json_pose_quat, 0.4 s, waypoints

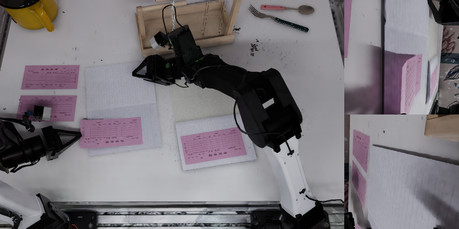R 429 95 36, 8 85 -51, 17 -52 -84, 49. L 238 275 33, 42 -82 -39, 8 -39 92, 0. Camera -4 -1 852, 35 1 -94, 0 -100 -1
{"right": {"position": [0.429, 0.095, 0.036], "rotation": [0.486, -0.869, -0.054, -0.079], "gripper": 0.049}, "left": {"position": [0.238, 0.275, 0.033], "rotation": [0.530, 0.819, 0.152, 0.158], "gripper": 0.000}}

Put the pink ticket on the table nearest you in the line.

{"right": {"position": [0.420, 0.085, 0.009], "rotation": [0.453, -0.889, -0.032, -0.056], "gripper": 0.050}, "left": {"position": [0.237, 0.273, 0.043], "rotation": [0.538, 0.815, 0.159, 0.149]}}
